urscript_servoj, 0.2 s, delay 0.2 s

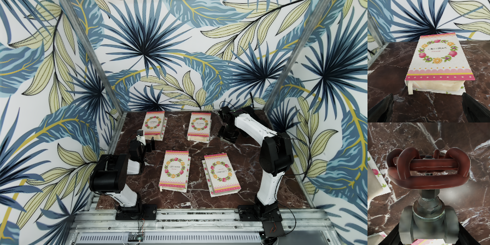R joints 20 109 92 -67 4 50, 364 -185 108, 9 -3 -100, -50 -87 -2, 58. L joints 1 91 19 54 -1 2, 389 313 92, 95 3 -32, 2 -100 -3, 93. Camera -140 45 879, 64 3 -77, 1 -100 -3
servoj([0.3477, 1.9029, 1.5984, -1.1697, 0.0611, 0.8705]) # right
rq_move(96) # right
servoj([0.0118, 1.5820, 0.3340, 0.9449, -0.0249, 0.0399]) # left
rq_move(0) # left

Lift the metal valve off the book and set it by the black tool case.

servoj([0.2812, 2.0988, 1.8175, -1.1600, 0.1146, 0.8624]) # right
rq_move(208) # right
